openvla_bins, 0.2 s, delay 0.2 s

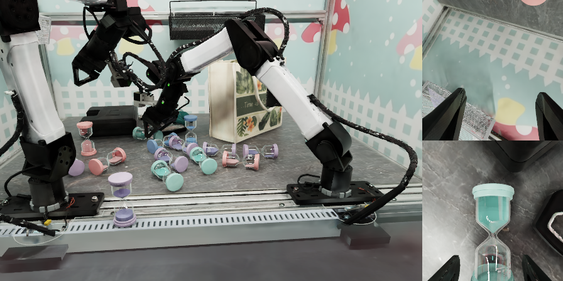R -189 -31 979, -45 74 50, 44 -30 84, 59. L -343 -178 797, -64 53 56, -7 68 -73, 64. Camera 346, 0 -94 -34

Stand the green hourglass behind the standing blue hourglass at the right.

128 128 128 128 128 128 162 128 128 128 128 128 128 176
